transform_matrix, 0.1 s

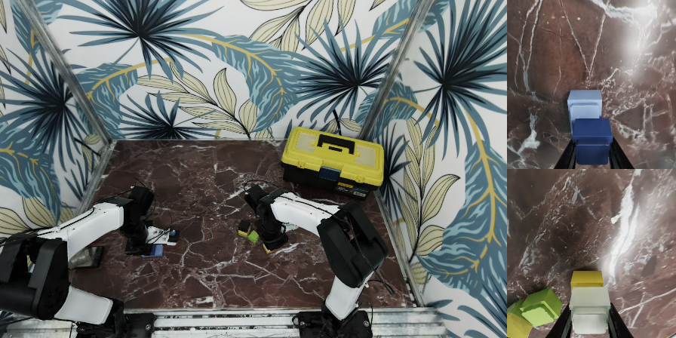R 231 -133 45, -2 -1 -100, -88 -48 2, 30. L 218 261 46, -2 1 -100, -100 -7 2, 31. Camera -125 -67 881, 62 -2 -78, -1 -100 1
right matrix: 0.476 -0.879 -0.019 0.231 -0.880 -0.476 -0.007 -0.133 -0.003 0.020 -1.000 0.045; gripper: 0.030
left matrix: 0.068 -0.997 -0.022 0.218 -0.998 -0.068 0.012 0.261 -0.014 0.021 -1.000 0.046; gripper: 0.031

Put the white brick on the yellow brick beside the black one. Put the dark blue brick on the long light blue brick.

right matrix: 0.476 -0.879 0.033 0.246 -0.879 -0.476 0.002 -0.131 0.014 -0.030 -0.999 0.044; gripper: 0.000
left matrix: 0.094 -0.994 0.057 0.239 -0.995 -0.095 -0.005 0.258 0.011 -0.057 -0.998 0.045; gripper: 0.000
